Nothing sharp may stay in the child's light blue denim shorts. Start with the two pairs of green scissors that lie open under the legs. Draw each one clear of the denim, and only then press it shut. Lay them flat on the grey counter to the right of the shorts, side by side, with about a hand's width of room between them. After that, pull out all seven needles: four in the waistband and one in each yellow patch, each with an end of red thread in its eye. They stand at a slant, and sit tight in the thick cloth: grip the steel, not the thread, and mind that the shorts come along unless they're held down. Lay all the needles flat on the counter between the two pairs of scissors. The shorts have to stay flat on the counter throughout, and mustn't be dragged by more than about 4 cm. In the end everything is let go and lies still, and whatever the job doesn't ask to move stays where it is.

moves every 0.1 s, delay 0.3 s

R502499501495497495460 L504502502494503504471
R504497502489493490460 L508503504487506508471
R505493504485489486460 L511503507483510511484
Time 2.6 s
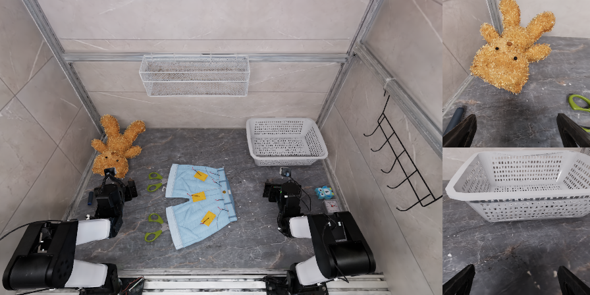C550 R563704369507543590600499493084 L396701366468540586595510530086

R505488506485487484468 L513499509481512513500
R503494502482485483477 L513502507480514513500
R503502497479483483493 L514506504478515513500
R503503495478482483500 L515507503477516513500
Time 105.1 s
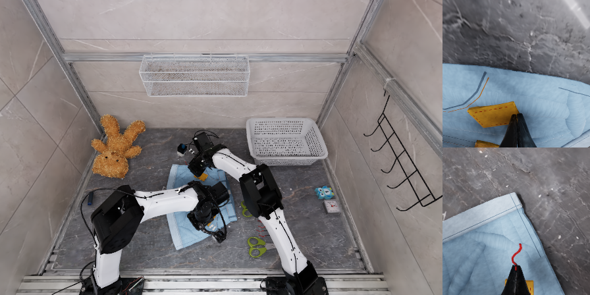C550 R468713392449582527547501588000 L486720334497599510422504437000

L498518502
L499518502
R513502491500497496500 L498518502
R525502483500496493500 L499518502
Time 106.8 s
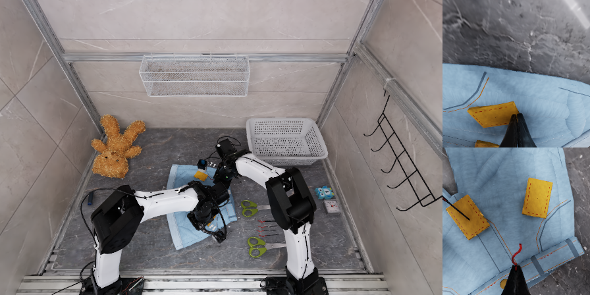C550 R502710370467593517529493595000 L486720334497599510422504437000

R546508472497490486500 L498518502
R546508472497490487500 L499518502
R545508472496490487500 L499518502
R546509471495490487500 L499518501
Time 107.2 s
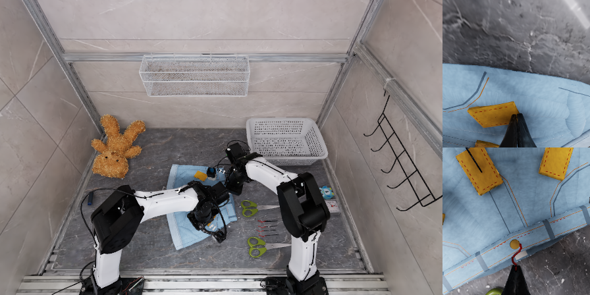C550 R513710363474595515522491597000 L486720334497599510422504437000

R545508471495489486500 L499518502
R545508470494489486500 L498518502
R546508469494489486500 L499518502
R546508468493489487500 L499518502
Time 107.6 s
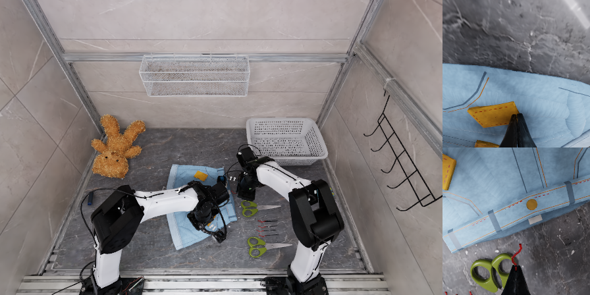C550 R526710355482598511512491599000 L486720334497599510422504437000

R546508467493489487500 L499518502
R545512467492488487500 L499518502
R545516467492488487500 L499518502
R543519469492489487500 L499518502
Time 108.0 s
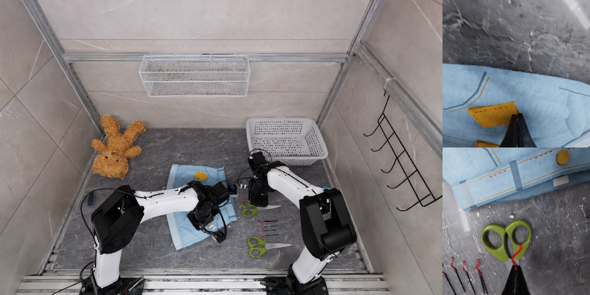C550 R539710347490599508504492600000 L486720334497599510422504437000

R531525476493491490500 L498518501
R520529484494493493500 L499518502
R511525492496495495500 L498518502
R507519496497496496500 L498518502
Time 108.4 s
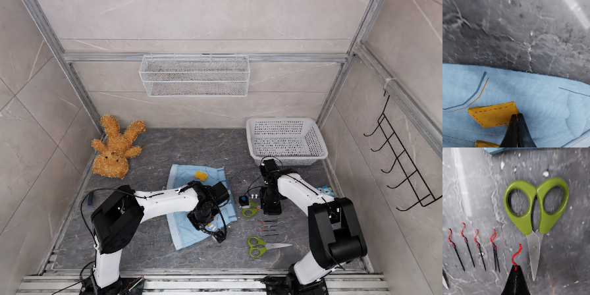C550 R549715340498600504497496600000 L486720334497599510422504437000

R506515497496497496514 L499518502
R506513495495498496510 L499518501
R506512493494498496506 L499518502
R506512492494498496500 L499518502
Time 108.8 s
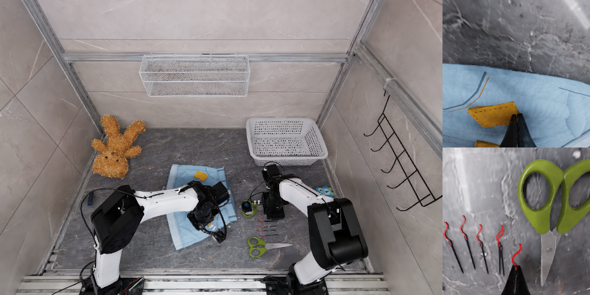C550 R550718340499600506494494600003 L486720334497599510422504437000

R506511491494499496500 L499518502
R506511491494499496500 L499518502
R505510492494499497500 L499518502
R504506493496499498500 L499518502
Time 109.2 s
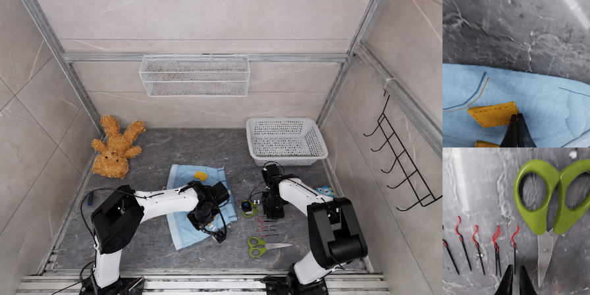C550 R550718340499600506494494600009 L486720334497599510422504437000

R495486500496499500500 L499518502
R486468506497498503500 L498518501
R473467516496497506513 L498518502
R462476522496497509513 L499518502
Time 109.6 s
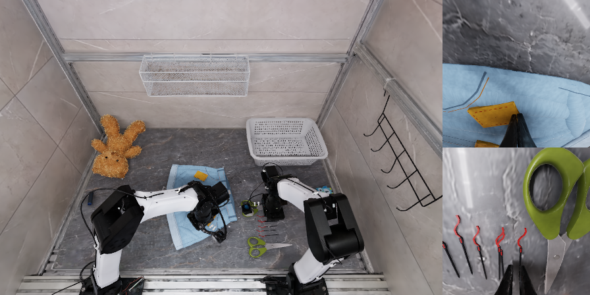C550 R551719339502600500493500600009 L486720334497599510422504437000

R458491516493496510508 L499518501
R456497513491497511500 L499518501
R454494514492498512500 L498518502
R453492517494498513500 L499518502
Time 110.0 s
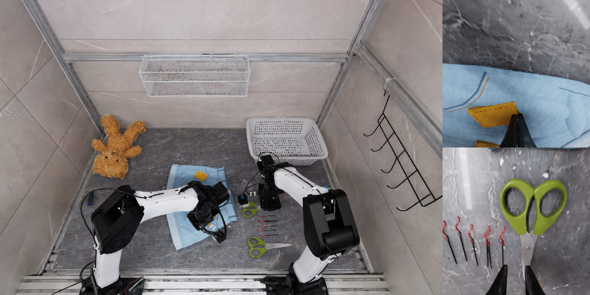C550 R543713346497600499488501599021 L486720334497599510422504437000

R451491515494498514500 L498518501
R450492512494498514500 L498518502
R449493511493499513500 L499518502
R448492510493499513500 L499518502
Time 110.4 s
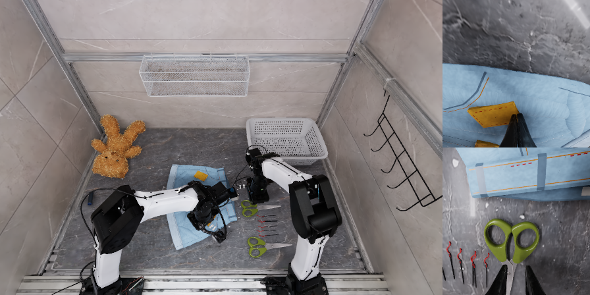C550 R530713353487599492482505598021 L486720334497599510422504437000

R447492510493499514500 L499518501
R449492509493499514500 L499518502
R449492507493499514500 L498518501
R447492506493498514500 L498518502
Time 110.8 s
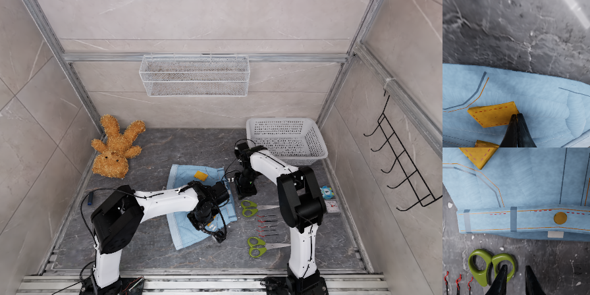C550 R518713358479597488478507597021 L486720334497599510422504437000

R447491504493498513500 L499518502
R447491502493498513500 L499518501
R451491499493499513500 L499518501
R457492497493500512500 L498518502
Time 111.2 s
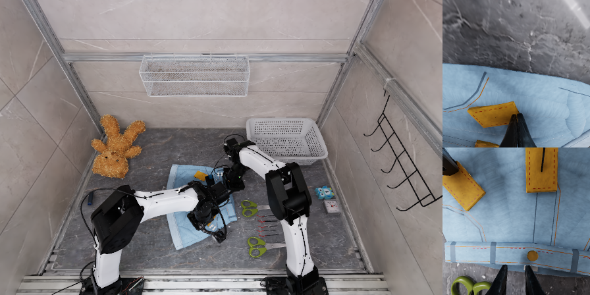C550 R504713362469594484473508596021 L486720334497599510422504437000

R463492497493500510500 L498518501
R471493497494500508500 L499518501
R474493497495500507500 L498518502
R477493496495501507500 L498518502
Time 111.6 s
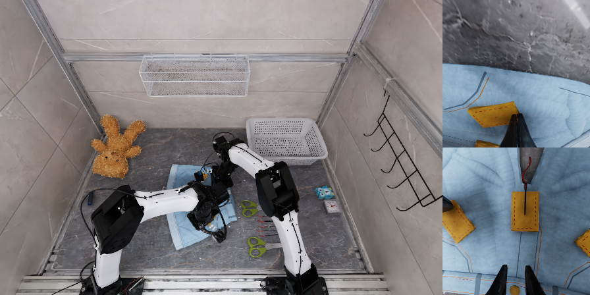C550 R493712364462590480470508595021 L486720334497599510422504437000

R477493497495501507500 L499518502
R478493497495501506500 L499518502
R479494497496500506500 L499518502
R480494496496500506500 L498518501
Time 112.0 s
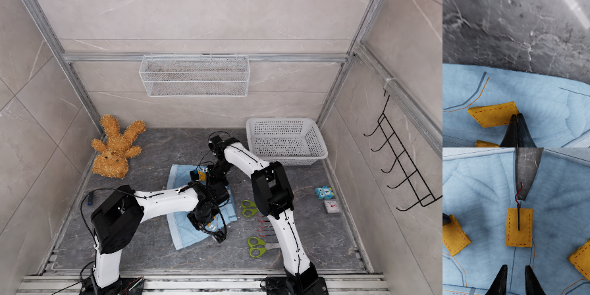C550 R487712364458588478469509595021 L486720334497599510422504437000

R480494496496500506500 L498518502
R482494497496501505500 L499518502
R484494497496501504500 L499518501
R487494496496501504500 L498518502
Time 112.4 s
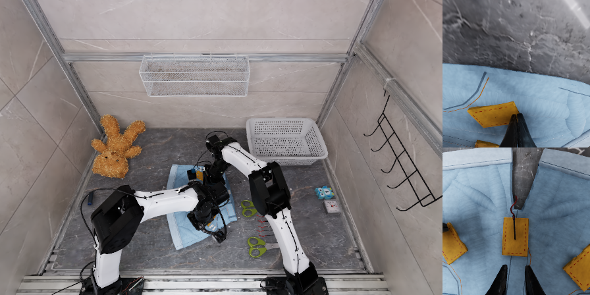C550 R484712365456587477468509594021 L486720334497599510422504437000

R489494495496501504500 L499518502
R490495495497501504500 L498518502
R490495495497501503500 L499518501
R491496496497501503500 L499518502
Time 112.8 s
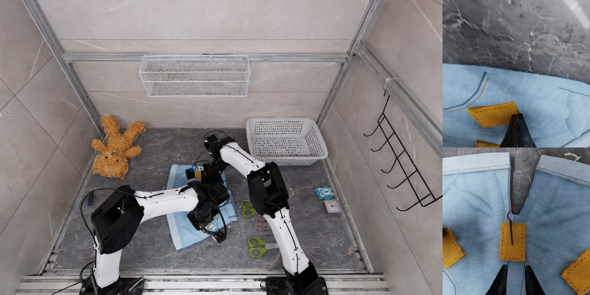C550 R483711365455586476468509594021 L486720334497599510422504437000

R493496498 L499518502
R496498500 L499518502
L498518501
L499518502
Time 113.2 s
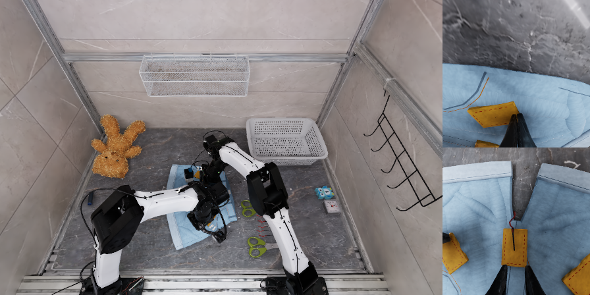C550 R481710364453584475468511594021 L486720334497599510422504437000

L499518501
L498518501
L498518502
R495507496500498499500 L498518502
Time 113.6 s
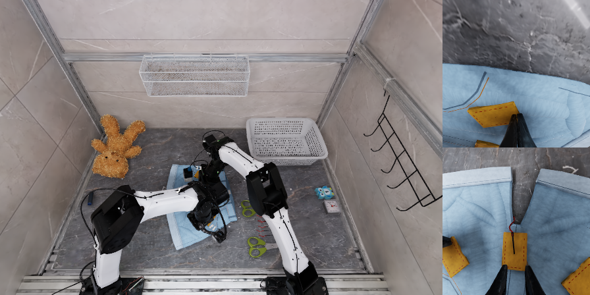C550 R481710364452584474468511594021 L486720334497599510422504437000

R489514492499497498500 L499518502
R484520488498495498500 L499518502
R480522486498495497500 L498518501
R483517489499496498500 L499518501
R487511493500497499500 L499518502
R493504499 L498518502
R497501502 L498518502
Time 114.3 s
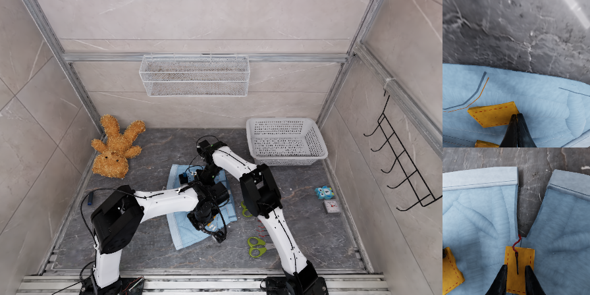C550 R475717359456584468464516592021 L486720334497599510422504437000

R499500503501500500479 L499518501
R499501502501500500479 L499518501
R500501502501500499492 L499518501
R501501499 L498518502
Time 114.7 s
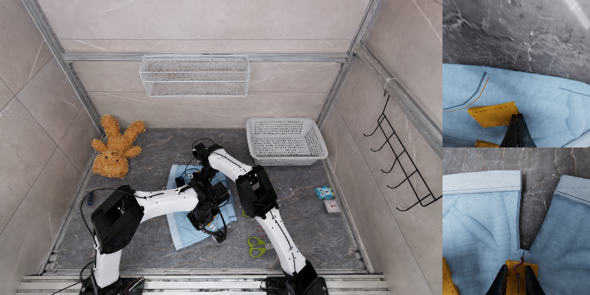C550 R473718358457584467462516591009 L486720334497599510422504437000

L498518502
L499518501
R499499498 L499518502
R496497497 L498518502
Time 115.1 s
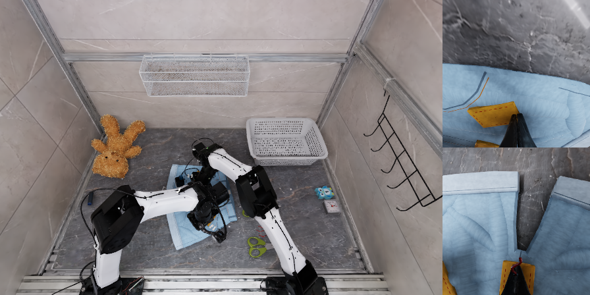C550 R473718359456584468462515591000 L486720334497599510422504437000

R494494496 L499518501
R491491495 L499518502
R487487494 L498518502
R485484494 L498518501
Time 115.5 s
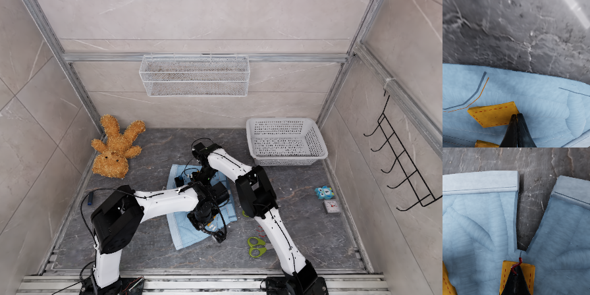C550 R473718359458585468463516592000 L486720334497599510422504437000

R485480494 L499518501
R489480495 L499518501
R495488496 L498518502
R499496497 L498518502
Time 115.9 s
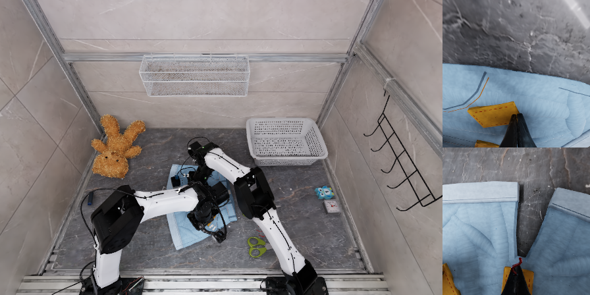C550 R468713358457585469462514591001 L486720334497599510422504437000

R501501497 L498518501
L498518502
L499518502
L499518502
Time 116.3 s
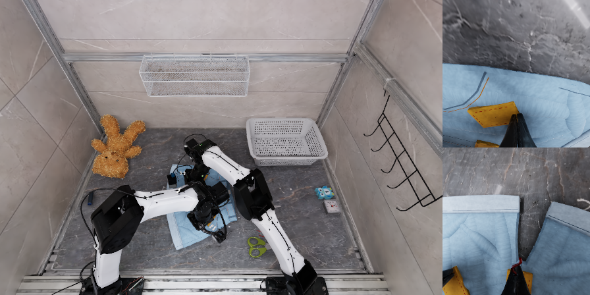C550 R468711357458585469463515592001 L486720334497599510422504437000

L498518502
L499518501
L499518502
L498518502
L498518501
L498518501
L499518502
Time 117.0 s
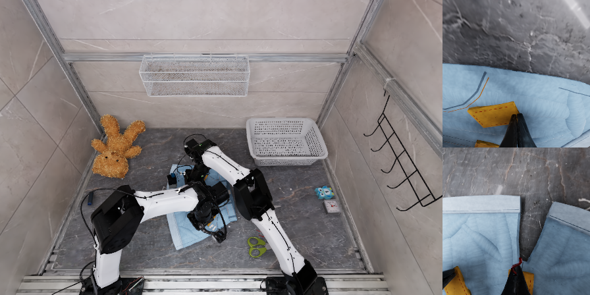C550 R467711357458585468463516591001 L486720334497599510422504437000

L498518502
L498518501
L499518501
R515500504501501497500 L498518501
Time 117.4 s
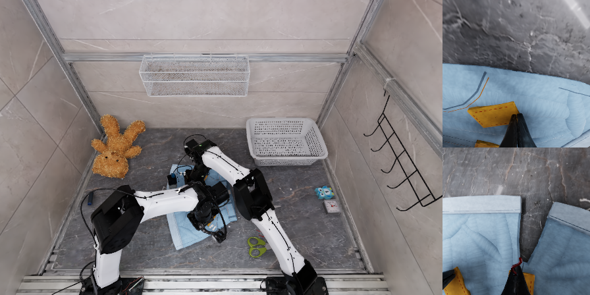C550 R467711357457585468463516591001 L486720334497599510422504437000

R530501507502502494500 L499518501
R540499509504503492500 L498518502
R547489516508503491500 L498518502
R550481521512502491500 L499518502
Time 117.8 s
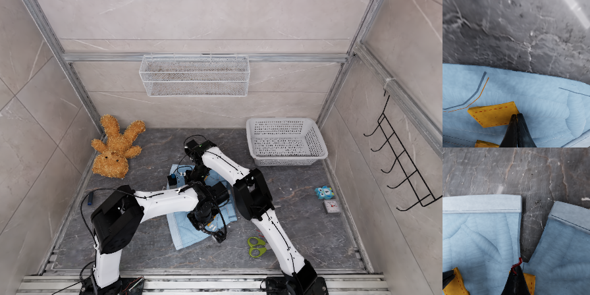C550 R469714355460585465463520591001 L486720334497599510422504437000

R548480522513502491500 L499518501
R549482517512501490500 L499509503
R550484513512501490500 L500501504
R550485511512501490500 L501493505
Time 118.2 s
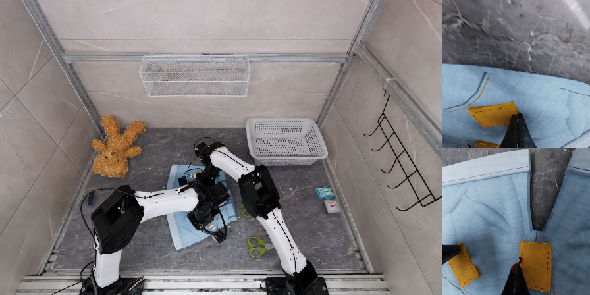C550 R485716358468589468471522593001 L486720334497599510422504437000

R551485509512501490500 L502485505
R551484509513501490500 L503477505
R550485507513501489500 L501471503
R551486506513501489500 L498467501
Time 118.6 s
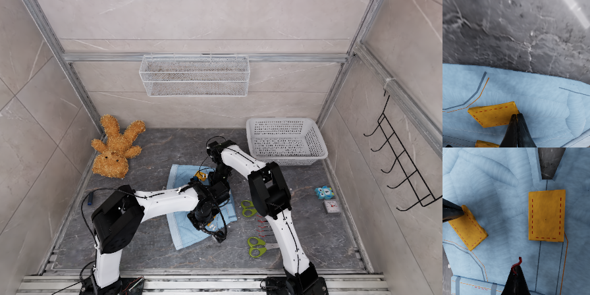C550 R499716357477593473476522595001 L487719335496599510422504437000

R551486505513501489500 L497464499
R551487505513501489500 L497461499
R551487503513501489500 L498457499501501500540
R551487501513501488500 L498454498501501500540
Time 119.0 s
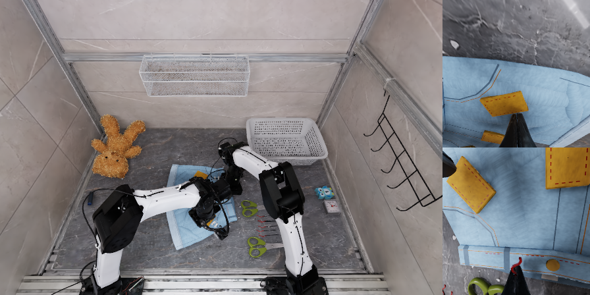C550 R512716356485596478480519596001 L487715335495599509422502437000

R550488499512501488500 L498454497501501500536
R549488496512501488500 L497463497501501500512
R549489494513501488500 L496473497501501500506
R548489492512501488500 L495480498
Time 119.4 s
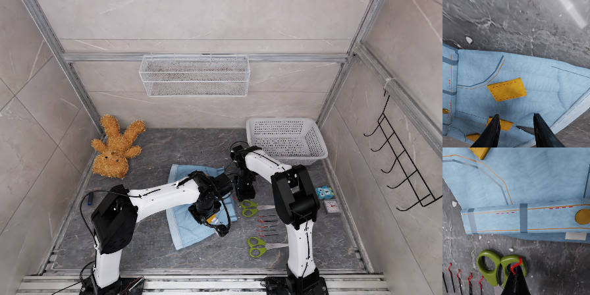C550 R526716352494598484485515598001 L488706335495599509422502438043

R547490491513501488500 L497481499
R547492491513502488500 L498481500
R546494490512502487500 L498481500
R539503495511501489500 L499483501
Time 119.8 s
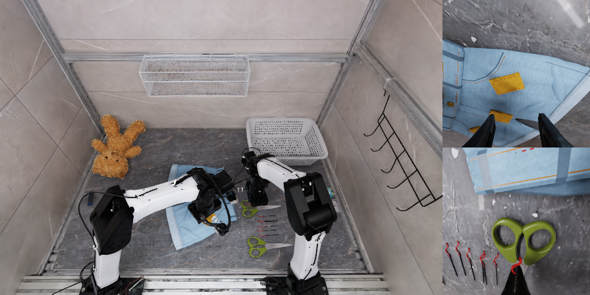C550 R541716345504599490490510599000 L488704334494599508422500438049

R532512500510500491500 L499488501
R522513505509499493500 L500495501
R515508509508499495500 L499501500
R509501514508498496500 L500502500
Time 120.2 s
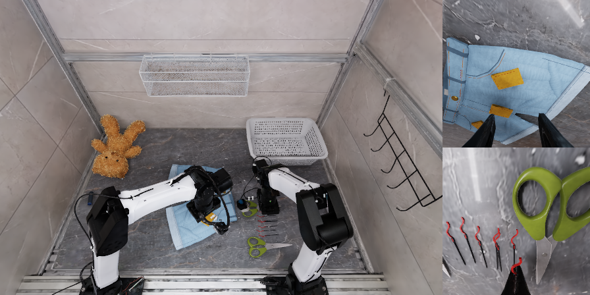C550 R550719340511599494493506600000 L487699335496599510422503438049

R507499512507499497500 L501503500
R508498508505499497514 L501503500
R508497506504499496510 L501503500
R508497505503499496506 L500502501
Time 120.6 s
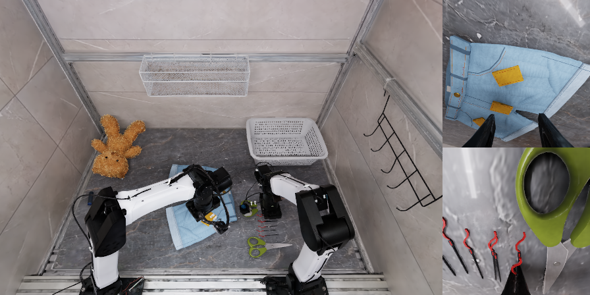C550 R551722341512599498493503600002 L487699334495599510422503438049

R508497505503499496500 L501502500
R508497506503499497500 L501502501
R507498505503499497500 L500502500
R506498504502499498500 L500502501
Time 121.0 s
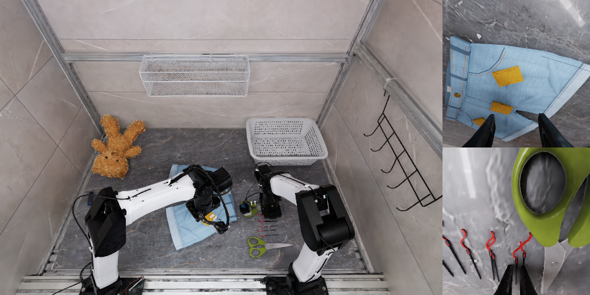C550 R552722341513599499493502600009 L487699334495599510421503438049

R504498501 L500502501
R503486500 L500502500
R501475499 L500502500
R500464498 L500502500
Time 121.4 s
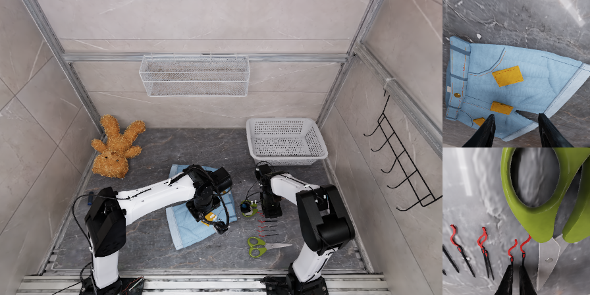C550 R553722343515599501492500600009 L487699334495599510421503438049

R498456500 L500502500
R498456499500500501540 L500502500
R499462496498500500540 L500502500
R499469493497500500523 L500502500
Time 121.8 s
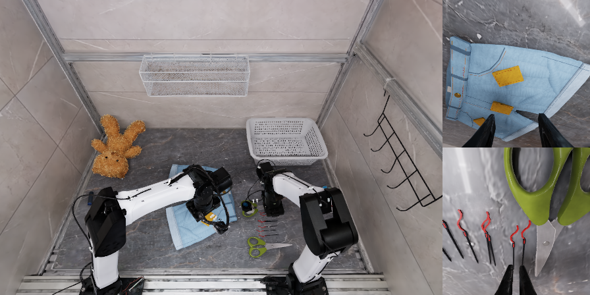C550 R554714344516599504492497600018 L487699335496599511421503438049

R499478493496500500500 L500502500
R499480494497500500500 L499502500
R498481495
R498480497
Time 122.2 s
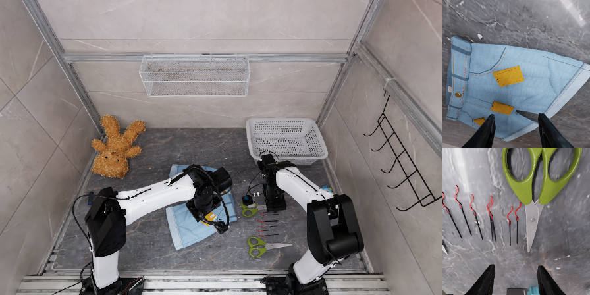C550 R554707343516599503492499600049 L487699335496599511421503438049

R497479498
R497480499
R497480499
R497481498
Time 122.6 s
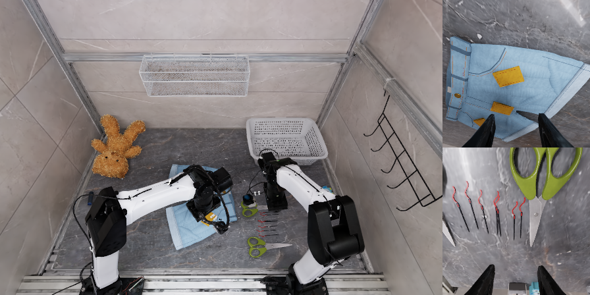C550 R554704343517599502492500600049 L487699335496599510421503438049

R497484498
R497486498
R497489499
R497489499
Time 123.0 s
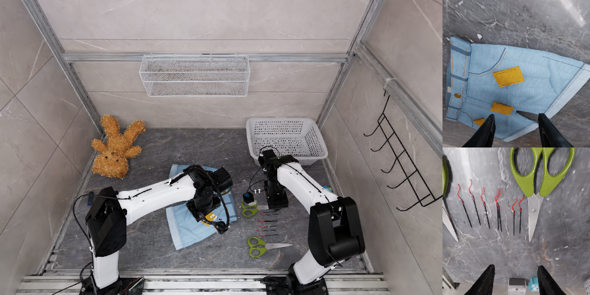C550 R554701343517599501492500600049 L487699335496599510421503438049

R496490500
R496490500
R497491500
R498495499
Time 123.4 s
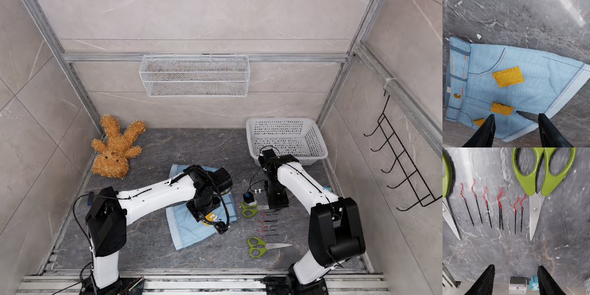C550 R554700342517599501492501600049 L487699335495599510421503438049

R498498498
R498500499
R498501500
hold
